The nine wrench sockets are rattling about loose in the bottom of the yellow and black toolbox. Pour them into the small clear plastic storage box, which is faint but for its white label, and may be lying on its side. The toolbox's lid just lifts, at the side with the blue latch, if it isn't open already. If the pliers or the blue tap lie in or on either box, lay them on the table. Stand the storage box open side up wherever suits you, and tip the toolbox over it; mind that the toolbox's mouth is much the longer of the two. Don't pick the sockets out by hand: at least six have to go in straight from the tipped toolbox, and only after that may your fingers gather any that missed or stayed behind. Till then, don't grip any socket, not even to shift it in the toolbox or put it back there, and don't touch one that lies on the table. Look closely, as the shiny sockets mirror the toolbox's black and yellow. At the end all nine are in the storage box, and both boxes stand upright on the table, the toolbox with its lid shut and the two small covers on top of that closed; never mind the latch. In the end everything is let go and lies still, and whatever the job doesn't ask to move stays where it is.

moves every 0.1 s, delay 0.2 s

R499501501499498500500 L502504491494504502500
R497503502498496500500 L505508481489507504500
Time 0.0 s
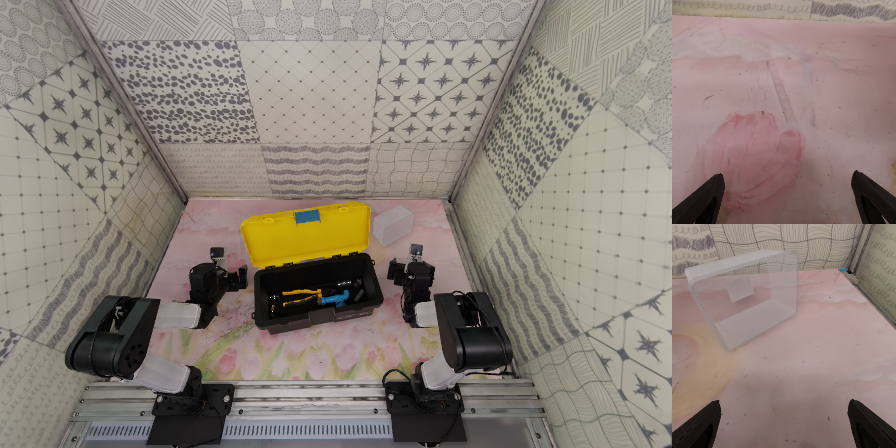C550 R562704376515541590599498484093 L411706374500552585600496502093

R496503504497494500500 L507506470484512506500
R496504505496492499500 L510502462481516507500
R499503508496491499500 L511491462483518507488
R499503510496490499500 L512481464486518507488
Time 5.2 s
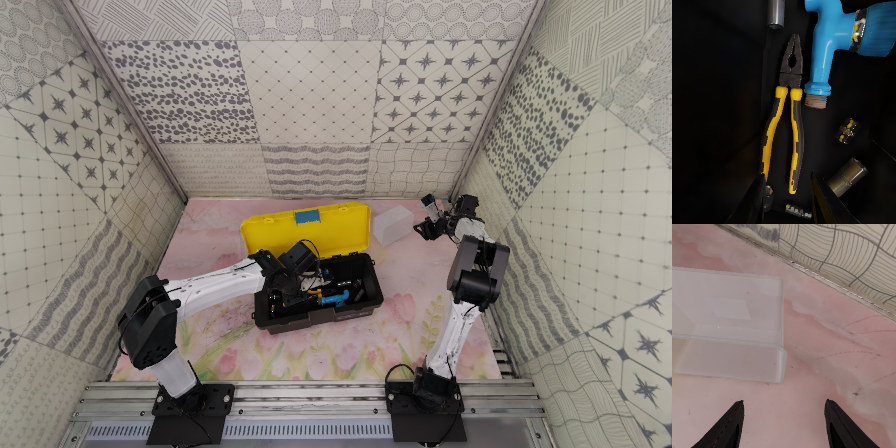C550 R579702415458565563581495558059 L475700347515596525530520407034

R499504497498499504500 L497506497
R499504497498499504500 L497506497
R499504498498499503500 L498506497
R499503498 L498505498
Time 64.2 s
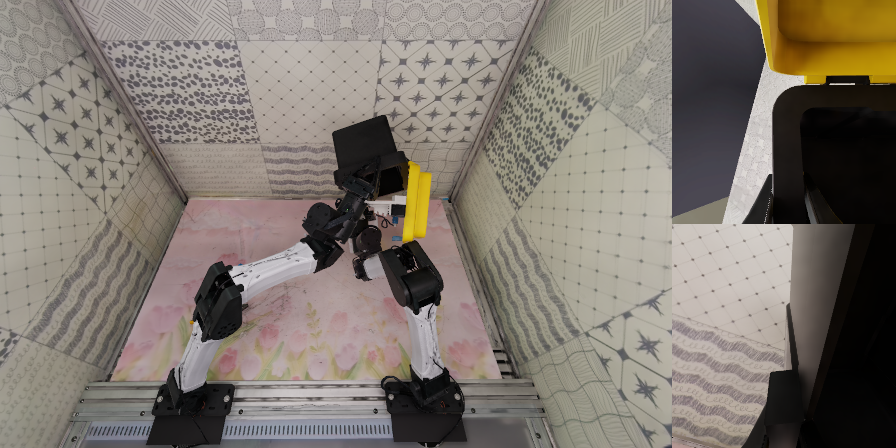C550 R516659415491460591595469496017 L527601381547443567525582552019

R497526502490491504490 L514522504501491502490
R497526502490491504490 L514523504501491503490
R497526502490491504490 L514522504501491502490
R496524503491492504490 L512521503501492503490
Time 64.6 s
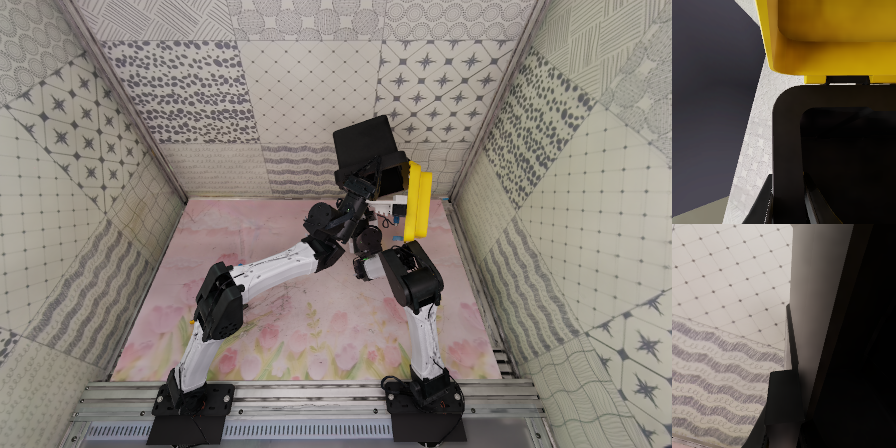C550 R516659415490460591595469497017 L527601382547443568524582552019

R496519504492494504490 L511518502502493503490
R497515505493495504490 L510515500503495503490
R498513505493497503490 L509514500503497503490
R499513505494498502490 L509514500503498503490
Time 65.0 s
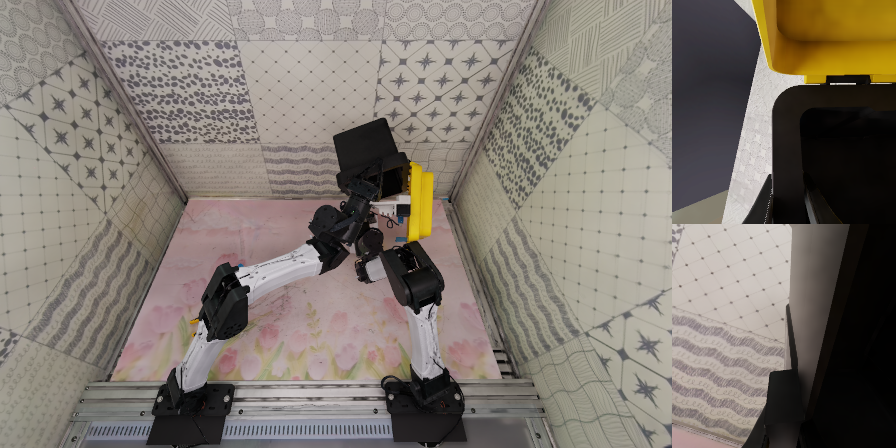C550 R516662414486462591595470502017 L528603383543445571521583552019

R500513505494499502490 L509514500503498503490
R500511505495499501490 L509513500503498503490
R501511505495499501490 L509513499503498502490
R501511505495500501490 L509512499503499502490
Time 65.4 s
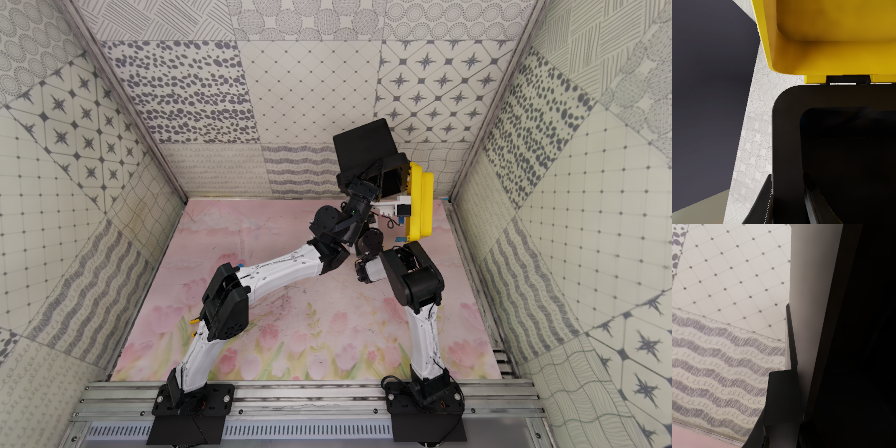C550 R515662414485462591596471504017 L528604383542445572520583552019

R501511505495500501490 L509512499503499502490
R502511505495500501490 L509512499503499502490
R502511505495500501490 L509512499503499502490
R502511505495500501490 L509512499504499502490
R502511505495500501490 L509512499503499502490
R502511505495500501490 L509512499503499502490
R502510505495500501490 L508512499503499502490
R502510505495500501490 L508512499503499502490
R501513506494501499490 L505511499503500500490
R500515507494502498490 L501510500503501498490
R499519509492503494490 L492511502502503494490
R497524511491505491490 L483511505501504490490
R493529514488506486490 L471512510499506485490
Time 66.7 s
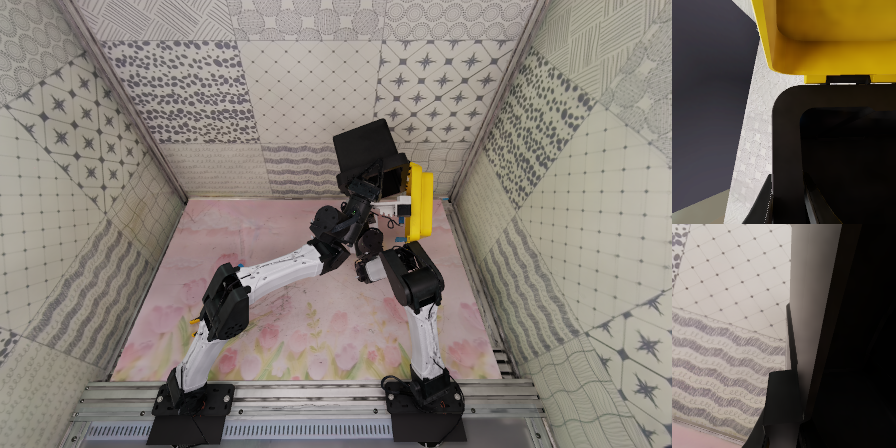C550 R515662414484463591596471505017 L528604383542445572520583552019

R489531515487507483490 L462510513497508483490
R489522513490505486490 L468504508498508486490
R486515512491505485490 L465497507498508486490
R486510512492504483490 L463492506498508485490
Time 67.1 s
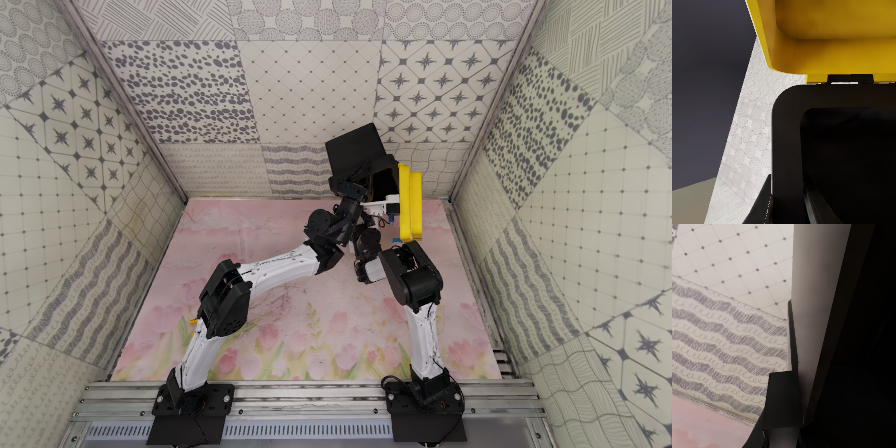C550 R515669416485472595593463504016 L522608387538443573529582549019

R485510512491504482490 L459492507498508483490
R485510512491504480490 L457493509497508482490
R486510511490504479490 L457494510497508482490
R486509510490504479490 L456495510497508482490
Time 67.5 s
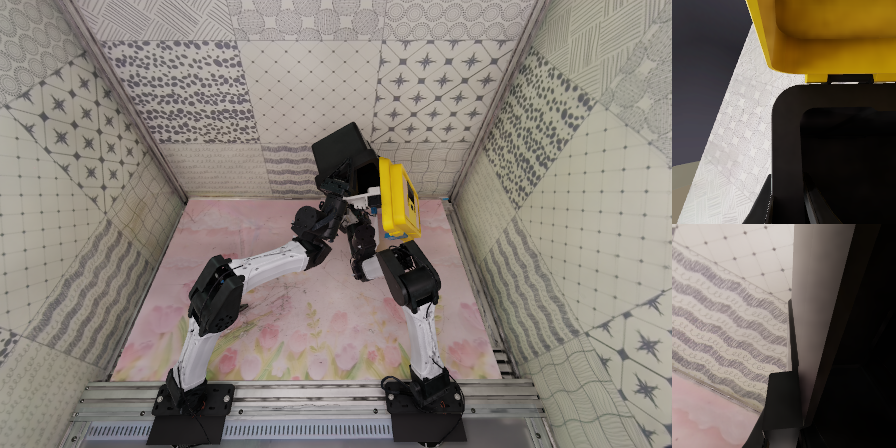C550 R511673418484482597588452505017 L510610394532444576540581542019

R486508509490503479490 L456495511496507481490
R487506509490502479490 L456495512496506481490
R490504507491502480490 L459494510497506482490
R491503506490502481490 L462496512495505484490
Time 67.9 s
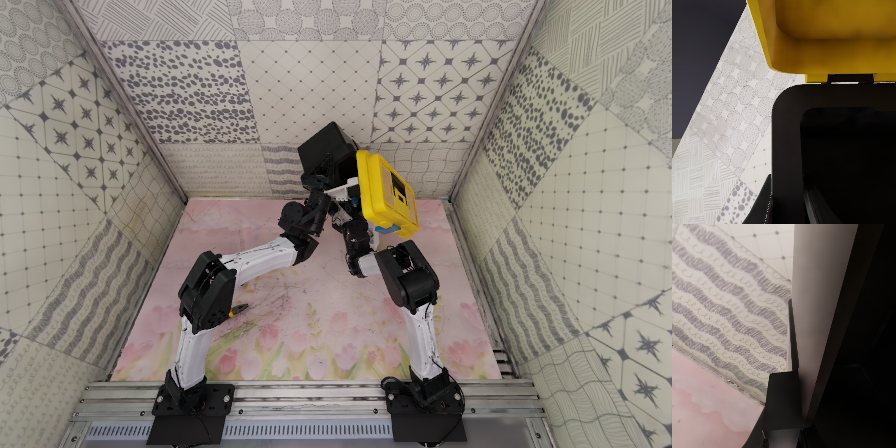C550 R508677421483492598580441509017 L498613401526446580551578536019

R491502505489501482490 L463498515493504485490
R494500501485501482490 L470498521488504488490
R497500498481501482490 L477499525483504491490
R503492491477501482490 L482492528479504493490
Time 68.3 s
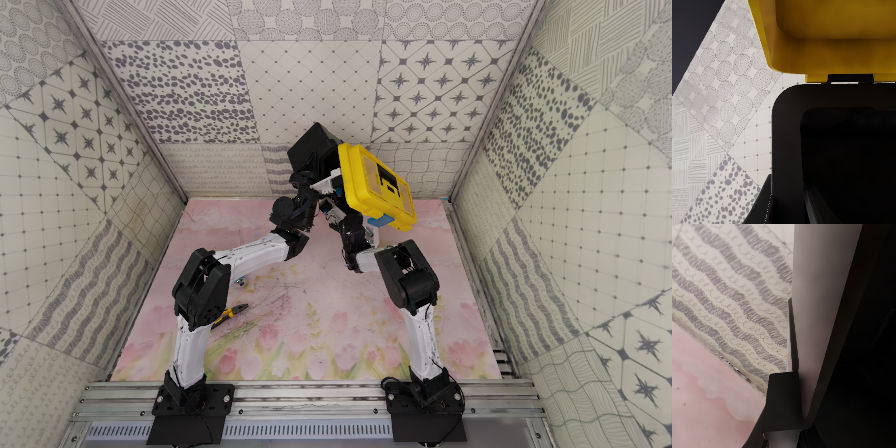C550 R505679423482501598574434514017 L489615407519450584559575531019

R508483487475501482490 L487485530476504494490
R511468485478501483490 L489472524478504494490
R511458483481501484490 L489466517481504494490
R511458485487501487490 L490466511487504494490
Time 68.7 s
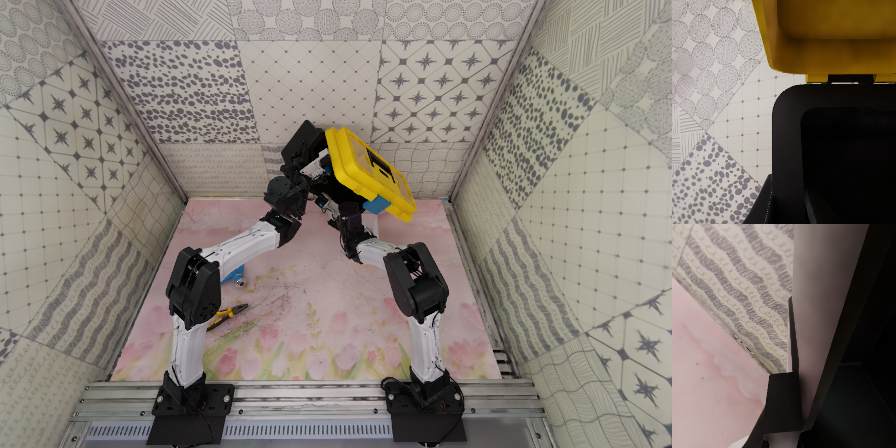C550 R504676421482523596566430529017 L481613418513466593567572518019

R511463488490501489490 L492471508490504494490
R511476492494502492490 L495482508494504494490
R511485496496503494490 L498489509496505494490
R511498498496503494490 L500502511497505495490
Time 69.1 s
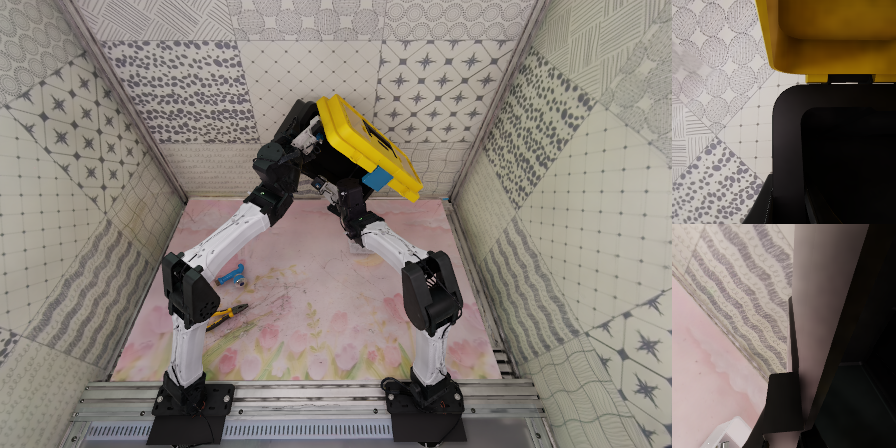C550 R504659418482531593561429535017 L477597419510472595570570513019

R511503499497503495490 L500507512497504495490
R511504500498503495490 L500507510498504495490
R510502501499503495490 L500504509499504496490
R510500501499503495490 L500503508500504496490
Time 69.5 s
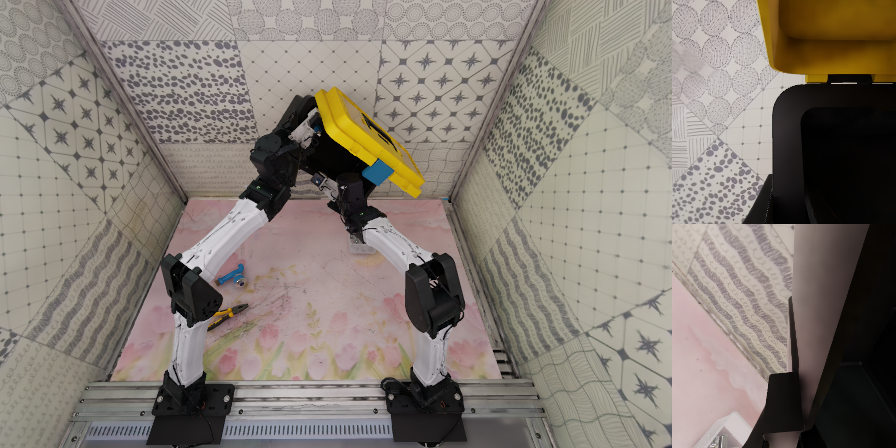C550 R504655417482534592560429537017 L476593420510474596571569511019

R510500501499503495490 L500502508500504496490
R510500501499503495490 L500503508500504496490
R510500502500503495490 L500502508500504496490
R510499502500503495490 L500502507501504496490
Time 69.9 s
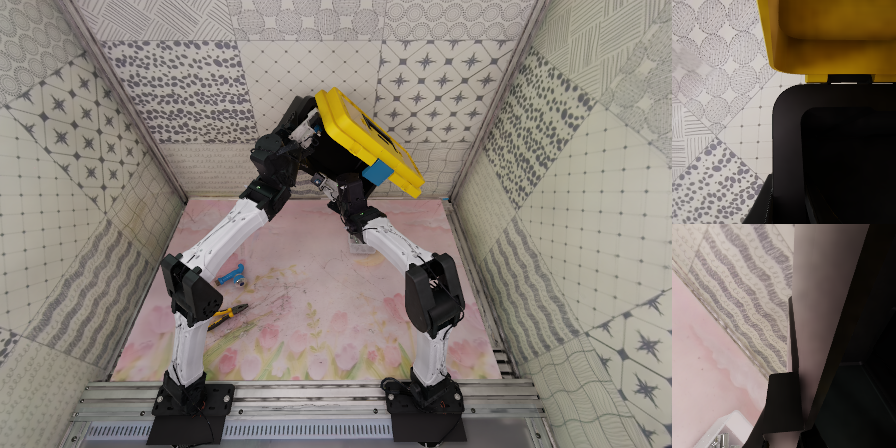C550 R504655417482534592560430538017 L476594420510475596571569511019

R510499502500503495490 L500501507501504496490
R510499502500503495490 L500502507501504496490
R510499502500503495490 L501501507501504496490
R508498502500503496490 L503500504501504497490
R505498501500502497490 L502498502501503498490
L501498501
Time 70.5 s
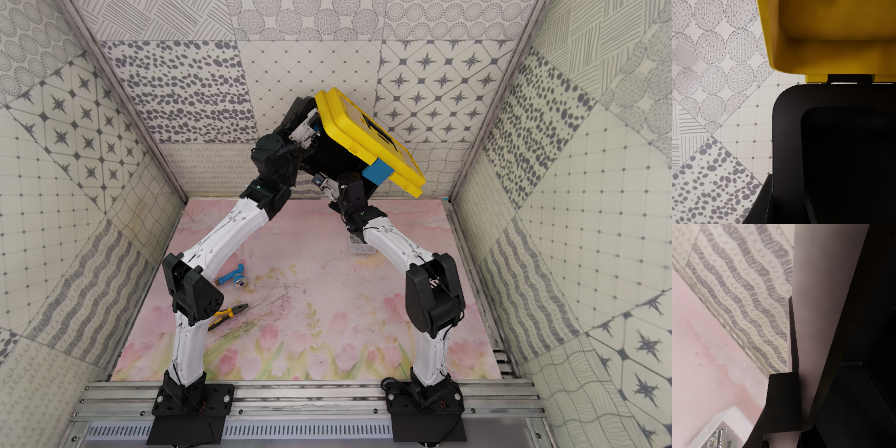C550 R505656417484535592559428537017 L477595421511475596573568509019

L501498500
hold
hold
hold
